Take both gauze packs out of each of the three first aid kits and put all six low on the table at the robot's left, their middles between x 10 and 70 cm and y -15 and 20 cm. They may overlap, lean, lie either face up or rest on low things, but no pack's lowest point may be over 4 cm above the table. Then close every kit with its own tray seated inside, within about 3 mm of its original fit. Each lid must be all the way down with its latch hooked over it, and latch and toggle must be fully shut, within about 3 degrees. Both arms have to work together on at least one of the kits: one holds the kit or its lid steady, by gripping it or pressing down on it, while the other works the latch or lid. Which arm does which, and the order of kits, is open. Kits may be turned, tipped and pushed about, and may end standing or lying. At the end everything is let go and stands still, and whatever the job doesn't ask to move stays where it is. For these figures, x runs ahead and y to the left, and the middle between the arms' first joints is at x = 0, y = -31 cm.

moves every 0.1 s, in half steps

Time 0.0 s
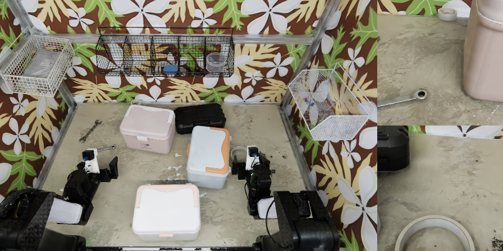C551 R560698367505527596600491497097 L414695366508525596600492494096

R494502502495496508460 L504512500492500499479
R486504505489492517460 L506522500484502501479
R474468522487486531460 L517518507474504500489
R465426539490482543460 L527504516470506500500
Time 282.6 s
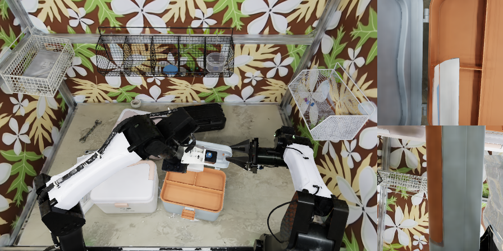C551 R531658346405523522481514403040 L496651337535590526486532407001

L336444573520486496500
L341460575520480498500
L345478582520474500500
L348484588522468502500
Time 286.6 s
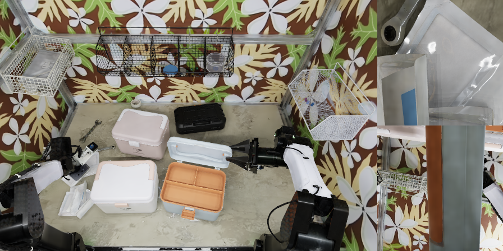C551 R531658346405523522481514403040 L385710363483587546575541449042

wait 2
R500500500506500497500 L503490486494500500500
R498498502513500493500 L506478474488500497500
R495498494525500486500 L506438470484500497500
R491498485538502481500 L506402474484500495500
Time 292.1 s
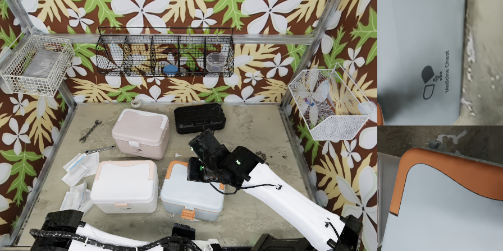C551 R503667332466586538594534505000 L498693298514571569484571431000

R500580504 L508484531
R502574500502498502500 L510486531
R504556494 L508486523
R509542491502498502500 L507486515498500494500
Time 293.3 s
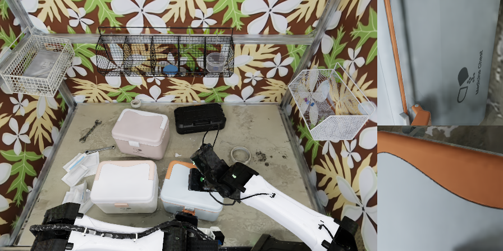C551 R503680331464585540593536506000 L499689305512571570483571431000

R516528481491500491500 L505474516497500492500
R516528481491500491500 L506476523499500492500
R516528481491500491500 L504474522499498490500
R516528481491498491500 L504474522499498490500
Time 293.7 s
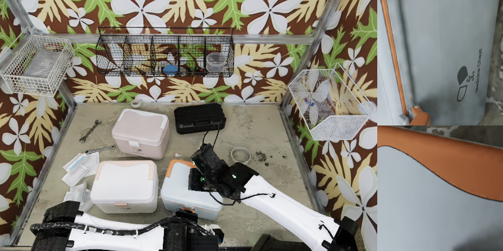C551 R503680331464584540593537506000 L499689307511572569481569430000

R516528481491498491500 L507474517501498488500
R516528481491498491500 L507472515501498488500
R516526481491498491500 L507472513501498488500
R513524483491498491500 L507472513501498486500
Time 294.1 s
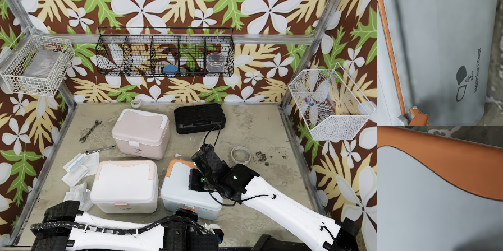C551 R503680331464584541593537506000 L499689307510572568480569430000

R513524483489498491500 L507472515501498486500
R513524483489498491500 L507472513501498486500
R513524483489498491500 L507474513503498488500
R513524483491498491500 L505480508503498490500
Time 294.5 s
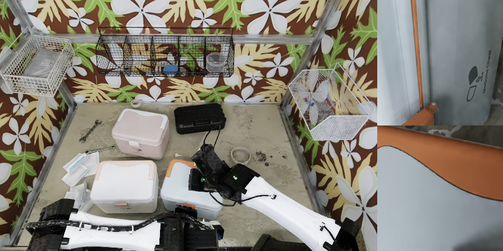C551 R503680331464583541593537506000 L499686309513572568484569430000

R513524483491498491500 L504490502
R513524483491498491500 L504496502
R513524483489498491500
R513524483489498491500
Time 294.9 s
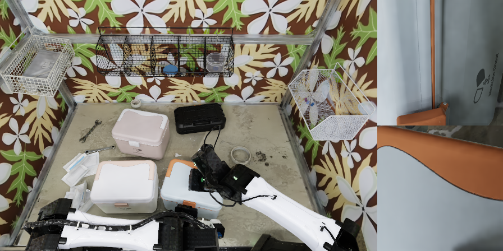C551 R503680331463583542592538506000 L500685309515571569486570431000

R513524483489498491500 L498504498
R513524483489498491500 L498504498
R513524483489498489500 L498504498
R513524483489498489500 L498504498
R513524483489498491500 L498504498
R513524483489498491500 L498504498
R513524483489498491500 L498504498
R513524483489498489500 L500506500
R513524483489498489500 L500508500
R513524483489498491500 L502514500
R513524483489498491500 L502520502
R513524483489498491500 L502524502
R513524483489498491500 L502530502
R513524483489498489500 L500534504
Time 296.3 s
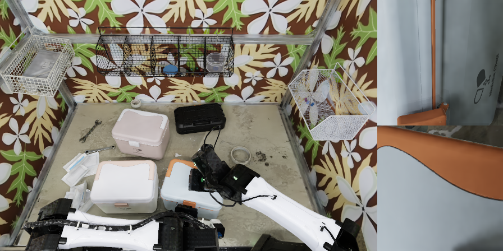C551 R503680331464583542593537506000 L500685309515570569486571431000

R513524483489498491500 L498536504
R513524483489498491500 L494534498
R511524483489498491500 L491534493498498506500
R511524483489498491500 L489534483496498506500
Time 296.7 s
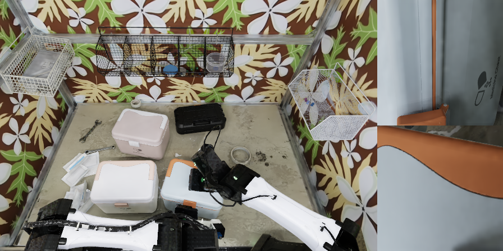C551 R503680331464583542593537506000 L501685309516569570488572432000

R511524483489498491500 L488534475496498506500
R511524483489498491500 L488538473495500508500
R511524483489498491500 L488542473495500510500
R511524483489498491500 L488542477497502510500
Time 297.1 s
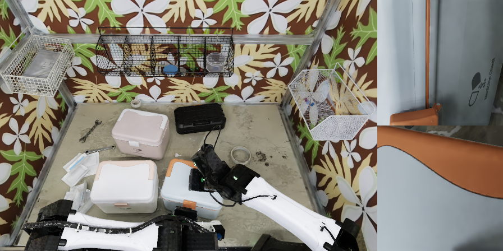C551 R503680331464583542593537506000 L501686308516569570490572431000

R511524483489498491500 L485540483497502512500
R511524483489498491500 L487538487497502512500
R511524483489498491500 L491532487497500510500
R511524483489498491500 L491530487497500508500
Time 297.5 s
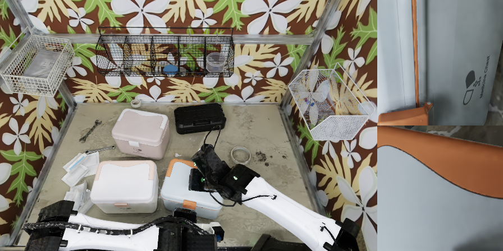C551 R503680331464583542593537506000 L500687308516569570489572431000

R511524483489498491500 L491530487497500510500
R511524483489498491500 L491528487497502510500
R511524483489498491500 L491526489497502510500
R511524483489498491500 L491520493498502506500
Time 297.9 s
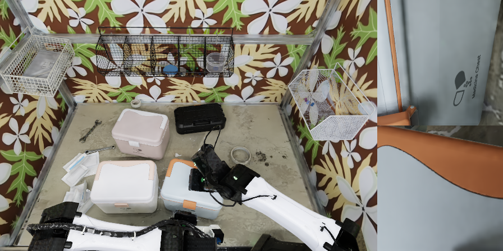C551 R503680331464583542593537506000 L499690306514570570487572432000

R511524483489498491500 L494510496
R511524483489498491500 L498504496
R511524483489498491500
R511524483489498491500 L502498496
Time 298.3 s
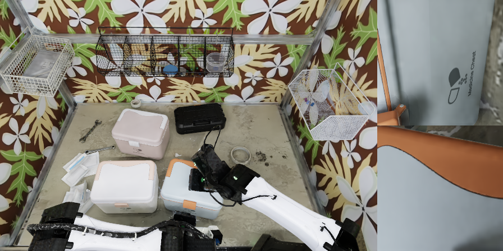C551 R503680331464583542593537506000 L499691306513570570485571431000

R511524483489498491500
R511524483489498491500
R511524483489498491500
R511524483489498491500
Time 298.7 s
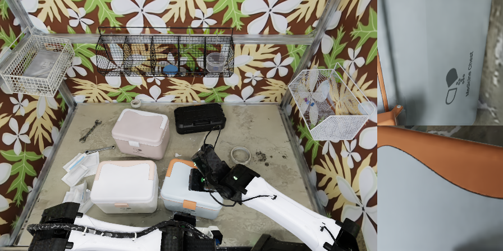C551 R503680331464583542593537506000 L499691306513571569485571431000

R512524481489498491500 L503496506
R512524481489500491500 L507496511
R512524477489500491500 L510496523
R510524475489500491500 L513494535500502500500
R510524473489498491500 L513494539
R509524469489498491500 L511494537
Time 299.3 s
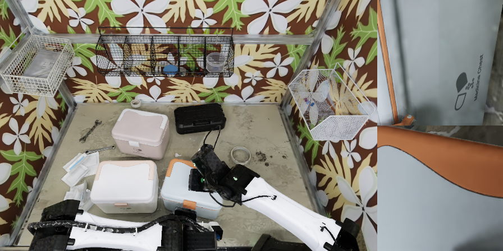C551 R503680331464583542593537506000 L499691310513571569485570430000

R508524471489498491500 L510494523
R510524473487498493500 L509494515
R510524475487498493500 L507494511
R510524475487498493500 L505494510
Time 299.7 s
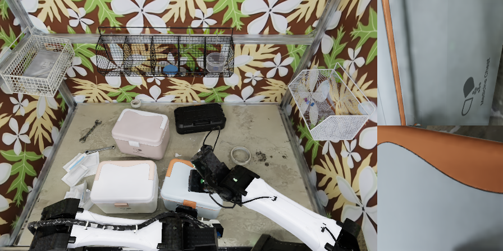C551 R503680331465583543593536506000 L500691311514571569485570430000

R510524475487498493500 L503494510
R510524475487498493500 L503494508
R510524475487498493500 L503494508
R510524475487498493500 L503494506
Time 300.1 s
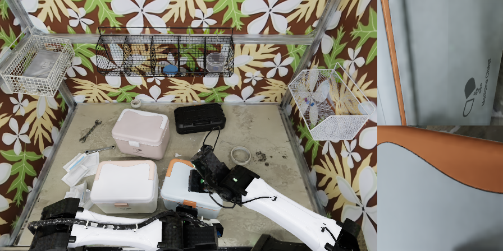C551 R503680331465583543593536506000 L500692311514572568484570430000

R510524475487498493500 L504494504
R510524475487498493500 L504494504
R510524475487498493500 L502492504
R510524475487498493500 L502494504
R510524475487498493500 L502494504
R510524475487496493500 L504494504
R510524475487496493500 L502494504
R510524475487498493500 L502494504
R510524475487498493500 L502494504
R510524475487496493500 L502492504502496498500
R510524475487496493500 L500492504
R510524477487496493500 L496488498
R512524479487496493500 L493486491
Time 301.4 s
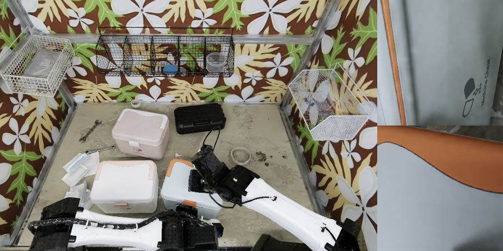C551 R503680331465583543593536506000 L500691311514572568484569430000

R511522483487496491500 L488480479502494500500
R513522485485496491500 L483476466
R513508485483496489500 L482472454
R511496485483496489500 L480474446
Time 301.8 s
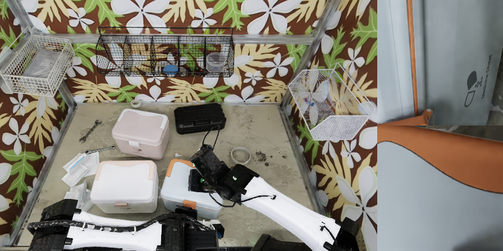C551 R503680331466585540593535506000 L500688308514570570488571431000

R511466487483496489500 L482482450500502504500
R511438491489498491500 L483492457498504504500
R502412504 L480502470497502508500
R486388523509500509500 L482506478497502508500
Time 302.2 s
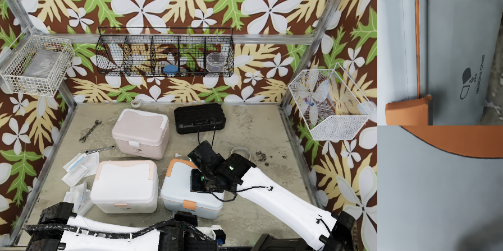C551 R506677326475593528597526503000 L500685305516569570489572431000

R477394534519500518500 L484508481497502508500
R475416536522500520500 L486508481497502508500
R477438534521500518500 L486508481497502508500
R475442534521500518500 L486508481497502508500
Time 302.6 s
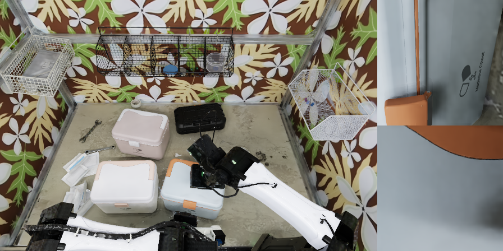C551 R507672326475593528597526503000 L500685304515569570489572431000

R473442538522500520500 L487508483497502508500
R471442538522500520500 L491508489496502506500
R471442540522500520500 L495506494
R471442540522500520500 L496506496
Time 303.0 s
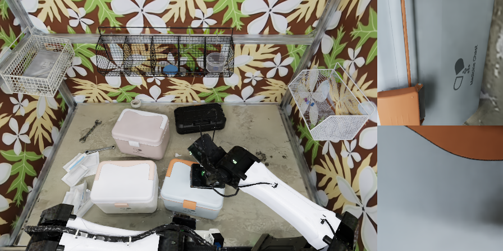C551 R506670327474592529596527503000 L499685303514570570487571431000

R473448536520500520500 L498506496
R478464528517500515500 L500504498
R484476519511500511500
R489482511507500507500
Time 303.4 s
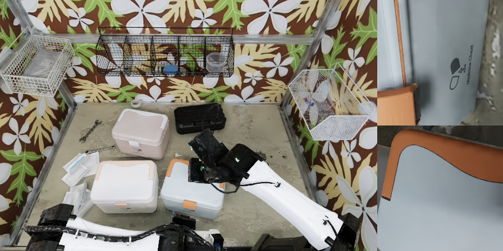C551 R504666330468588534595532505000 L498685302514571569486570430000

R493486507506500504500
R498492502
hold
hold
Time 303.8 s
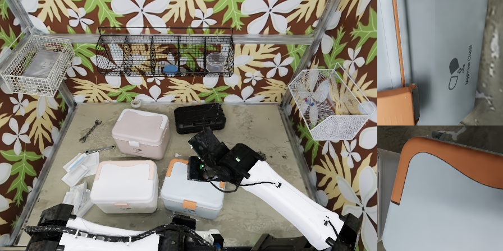C551 R503664331467587536594533506000 L498686302514571569486570430000

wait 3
R502504498
R502504500
R502504500
R502504500
R502504498
R500498494498496500500 L492500501500488494540
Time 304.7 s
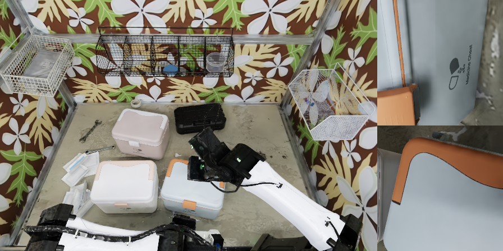C551 R503664331467587536594534506000 L498685302514571569486570430007

R499492490496492500500 L488498503499474488540
R503482486497476510500 L484490501492452473540
R504474480499460518500 L484482501485434461531
R526476480505442533500 L490484497476422448523
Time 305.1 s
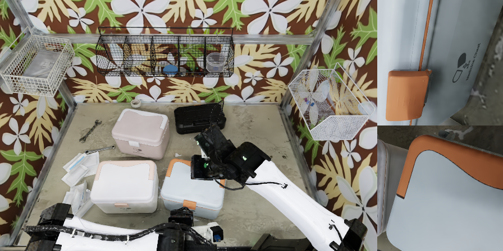C551 R505661331460585534591538514000 L497682302511573568511567427066

R540486473513428543500 L491498493469418443508
R556502474524430548500 L492514495465414441500
R556504476538434551500 L498518498463414439500
R541512483540450545500 L506516497465412435500
